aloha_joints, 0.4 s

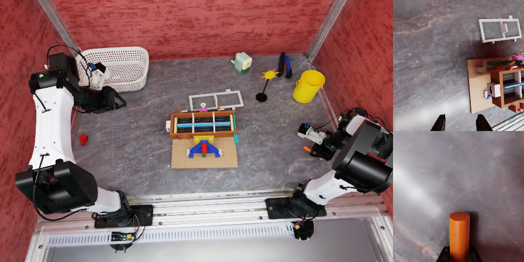R joints -38 89 46 -46 -10 -84, 201 -429 16, 12 12 -99, 72 -69 0, 15. L joints 13 83 88 -76 31 10, 310 282 245, 37 -45 -82, -13 -89 43, 30. Camera -133 34 831, 49 0 -87, -5 -100 -2
[0.224, 1.455, 1.531, -1.327, 0.545, 0.171, 0.34, -0.672, 1.556, 0.795, -0.800, -0.181, -1.475, 0.17]

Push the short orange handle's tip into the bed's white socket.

[0.113, 1.527, 1.642, -1.273, 0.608, 0.229, 0.52, -0.670, 1.521, 0.836, -0.870, -0.178, -1.474, 0.00]
